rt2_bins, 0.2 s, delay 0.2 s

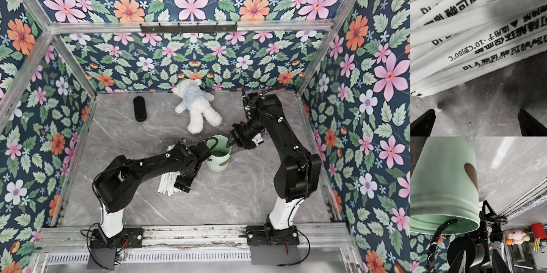R 287 -144 201, -24 55 -80, -95 -32 6, 30. L 230 25 20, 0 0 -100, 92 -40 0, 96. Camera -82 -48 941, 50 0 -87, -2 -100 -1

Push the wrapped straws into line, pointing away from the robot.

0 128 128 128 128 128 128 175 140 143 128 129 128 142 0
